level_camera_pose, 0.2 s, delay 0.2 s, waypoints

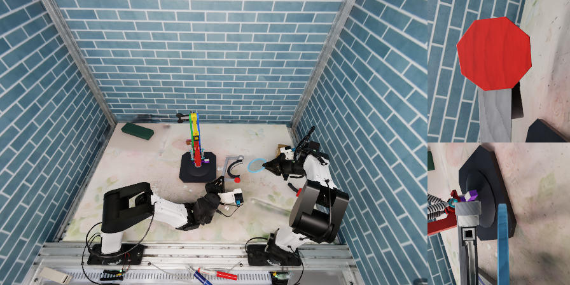R 233 689 463, -71 56 43, 48 83 -28, 5. L 44 722 412, 38 14 91, 21 95 -23, 12. Camera 861, 1 76 65, 100 -1 0
R558672366429556543548583472005 L511680353538514591521595477012

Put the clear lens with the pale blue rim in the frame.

R554668362421549537541587473000 L511680353539513591522595477000
